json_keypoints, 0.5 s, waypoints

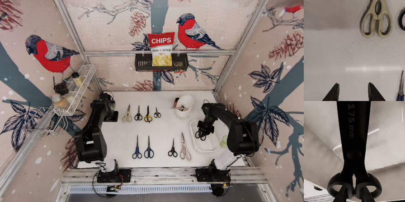R 231 -272 81, -24 16 -96, -48 -88 -2, 18. L 319 342 138, 20 0 -98, -1 -100 0, 38. Camera -148 70 883, 65 0 -76, -1 -100 0
{"right": {"points": [259.7, -290.6, 196.1, 239.9, -255.0, 81.6, 221.6, -288.5, 80.7]}, "left": {"points": [295.0, 342.2, 255.2, 318.5, 312.7, 137.6, 318.9, 370.7, 137.5]}}

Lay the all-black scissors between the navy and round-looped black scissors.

{"right": {"points": [252.7, -292.2, 211.8, 229.3, -264.9, 96.8, 219.9, -282.5, 96.3]}, "left": {"points": [295.1, 342.3, 255.2, 318.6, 313.0, 137.7, 319.0, 370.8, 137.5]}}
